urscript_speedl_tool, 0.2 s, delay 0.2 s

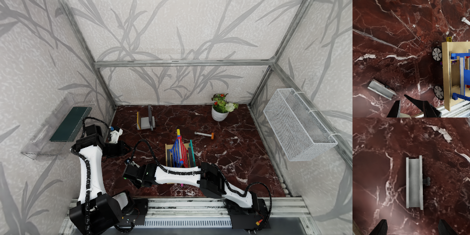R -219 820 261, -42 85 32, 63 2 77, 56. L -262 680 346, 43 82 38, 89 -46 0, 24. Camera 888, -1 77 64, 100 1 0

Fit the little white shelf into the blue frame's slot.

speedl(in_tool([-0.002, -0.001, 0.038, 0.00, 0.00, 0.00]), a=5) # right
rq_move(100) # right
speedl(in_tool([0.000, 0.000, 0.000, 0.00, 0.00, 0.00]), a=5) # left
rq_move(188) # left
